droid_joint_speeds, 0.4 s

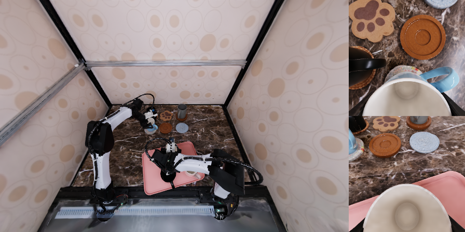R joints 67 97 53 -26 48 63, 247 -47 84, 77 -8 -64, -10 -99 0, 82. L joints -14 126 103 -50 23 51, 462 124 88, 18 -45 -87, -93 -36 0, 83. Camera -61 -58 798, 64 -1 -77, -1 -100 0

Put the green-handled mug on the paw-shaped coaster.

[0.00, -0.08, 0.09, -0.17, 0.01, 0.01, 0.30, 0.09, -0.20, 0.07, -0.33, 0.04, 0.15, 0.00]
